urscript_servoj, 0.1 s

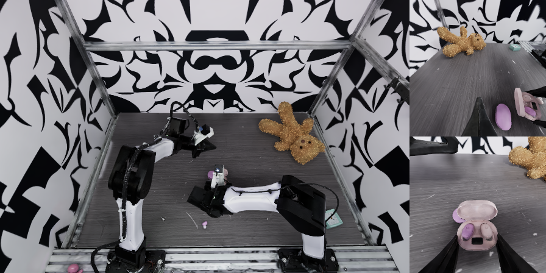R joints 67 114 69 -31 54 65, 276 -3 71, 79 -19 -58, -16 -98 10, 58. L joints -18 117 77 -4 61 40, 413 23 135, 7 -93 -35, -100 -8 3, 0. Camera -115 73 879, 62 -1 -78, -1 -100 1
servoj([1.1763, 1.9861, 1.2099, -0.5376, 0.9413, 1.1427]) # right
rq_move(98) # right
servoj([-0.3084, 2.0389, 1.3379, -0.0639, 1.0590, 0.6926]) # left
rq_move(255) # left

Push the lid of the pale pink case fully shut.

servoj([1.0481, 1.7809, 0.9556, -0.0544, 0.7241, 0.6537]) # right
rq_move(116) # right
